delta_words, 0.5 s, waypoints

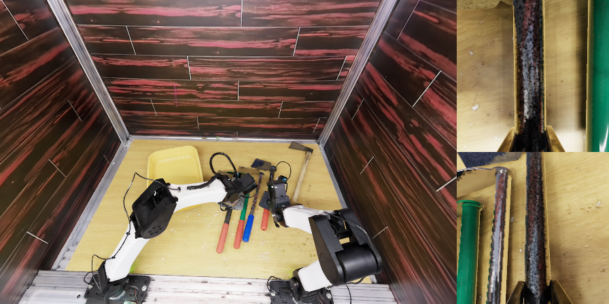R 178 783 451, -3 75 66, 92 28 -28, 22. L 17 794 442, 4 92 39, 97 6 -23, 22. Camera 826, 0 73 68, 100 0 0

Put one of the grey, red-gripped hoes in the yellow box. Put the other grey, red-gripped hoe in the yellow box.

R left 2 up 34 away 21 tipaway 7 cw 1 tipleft 1 close 22 L right 6 up 41 away 4 tipaway 3 tipright 4 close 22
